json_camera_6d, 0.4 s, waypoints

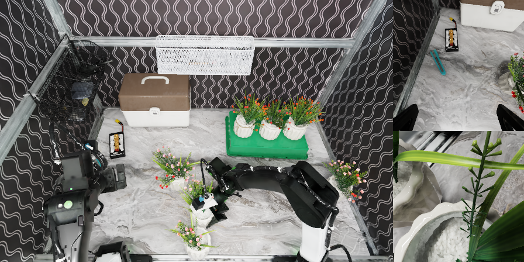R 20 309 852, -59 75 30, -54 -64 55, 92. L -284 132 708, -13 -9 99, 98 -13 11, 100. Camera 894, 1 -63 -77
{"right": {"position": [0.020, 0.309, 0.852], "rotation": [-0.603, -0.168, -0.780, -0.535, -0.639, 0.552], "gripper": 0.092}, "left": {"position": [-0.284, 0.132, 0.708], "rotation": [-0.120, -0.987, -0.106, 0.985, -0.132, 0.114], "gripper": 0.100}}

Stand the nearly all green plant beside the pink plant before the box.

{"right": {"position": [0.060, 0.257, 0.817], "rotation": [-0.684, -0.311, -0.660, -0.273, -0.729, 0.627], "gripper": 0.086}, "left": {"position": [-0.285, 0.132, 0.708], "rotation": [-0.121, -0.987, -0.107, 0.985, -0.133, 0.114], "gripper": 0.100}}
